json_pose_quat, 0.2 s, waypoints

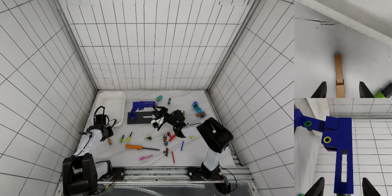R 369 6 187, 60 80 0, 1 -1 100, 52. L 236 348 65, 30 10 -95, 45 -89 5, 40. Camera -120 61 893, 65 0 -76, 0 -100 0
{"right": {"position": [0.369, 0.006, 0.187], "rotation": [0.219, 0.226, 0.670, 0.673], "gripper": 0.052}, "left": {"position": [0.236, 0.348, 0.065], "rotation": [0.012, -0.959, -0.232, -0.159], "gripper": 0.040}}

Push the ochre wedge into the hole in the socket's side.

{"right": {"position": [0.369, 0.006, 0.188]}, "left": {"position": [0.241, 0.357, 0.056], "rotation": [0.043, -0.951, -0.257, -0.164], "gripper": 0.039}}
